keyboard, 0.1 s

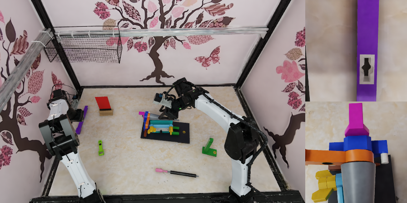R 43 719 512, -69 72 6, 13 4 99, 44. L -449 842 564, -2 96 28, 100 3 -1, 54. Camera 894, 0 77 64, 100 0 0

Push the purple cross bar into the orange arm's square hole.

R> x1 L> f3
